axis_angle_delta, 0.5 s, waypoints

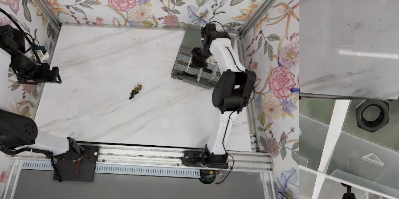R 484 -253 49, 10 14 -98, -99 -6 -11, 2. L 280 403 198, -1 0 -100, 10 -100 0, 95. Camera 30 -35 792, 31 1 -95, 5 -100 0

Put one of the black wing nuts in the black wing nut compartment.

right position: 0.0 0.0 0.3; rotation: -0.29 -0.96 -0.02 0.3; gripper: 1.5
left position: 0.0 0.0 0.0
